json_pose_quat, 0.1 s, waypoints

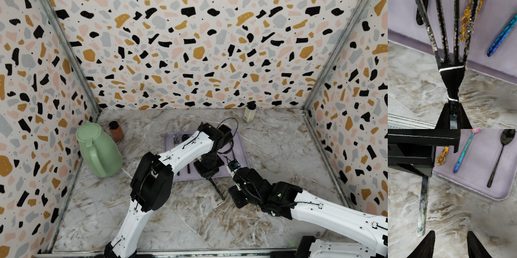R 224 -94 120, 54 26 -80, 47 -88 3, 39. L 295 -2 81, -11 -3 -99, 47 -88 -2, 11. Camera -111 68 875, 64 -2 -77, -2 -100 0
{"right": {"position": [0.224, -0.094, 0.120], "rotation": [0.064, -0.920, -0.233, -0.310], "gripper": 0.039}, "left": {"position": [0.295, -0.002, 0.081], "rotation": [0.004, 0.969, 0.242, -0.057], "gripper": 0.011}}

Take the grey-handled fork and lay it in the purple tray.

{"right": {"position": [0.191, -0.065, 0.140], "rotation": [0.093, -0.902, -0.241, -0.345], "gripper": 0.040}, "left": {"position": [0.305, 0.000, 0.091], "rotation": [0.001, 0.968, 0.250, -0.035], "gripper": 0.000}}
